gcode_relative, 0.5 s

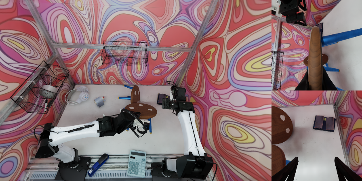R 361 -307 273, 63 0 -77, 0 -100 0, 81. L 241 -95 287, 70 -54 -47, -55 0 -83, 20. Camera -117 -80 915, 67 2 -74, 7 -100 4

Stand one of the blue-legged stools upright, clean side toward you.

T1 G91 G1 X0.0 Y0.0 Z0.0 A0.0 B0.0 C0.0 S79.6
T2 G91 G1 X1.8 Y-36.0 Z-20.3 A0.8 B-12.8 C-3.1 S0.0
